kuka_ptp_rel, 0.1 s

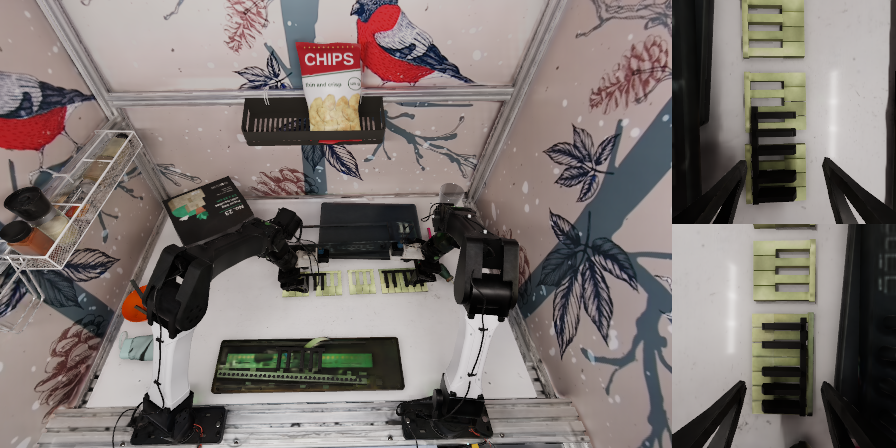R joints -7 119 89 -64 -25 -99, 381 -281 54, -2 42 -91, 100 1 -2, 74. L joints -29 121 92 -48 22 57, 360 34 56, -1 -41 -91, -100 -2 2, 74. Camera -131 -52 874, 65 -1 -76, -2 -100 0

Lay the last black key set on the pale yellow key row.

R: PTP_REL {A1 -0.91, A2 -1.39, A3 -0.81, A4 0.06, A5 0.30, A6 1.36}
R: GRIP(74.1)
L: PTP_REL {A1 -1.03, A2 -2.69, A3 -2.65, A4 -0.01, A5 -0.17, A6 -0.93}
L: GRIP(74.1)
